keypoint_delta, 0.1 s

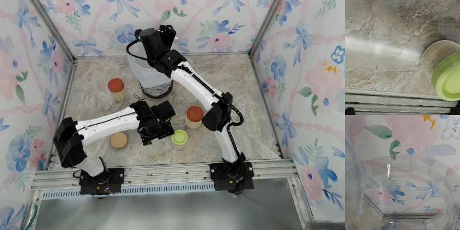R -18 568 678, 22 22 95, 31 -94 15, 83. L -48 818 313, 19 98 -1, 93 -17 34, 92. Camera 938, 1 88 47, 100 -1 0

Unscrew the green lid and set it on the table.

R502495498501487503500513497 L518496496502498516493502515
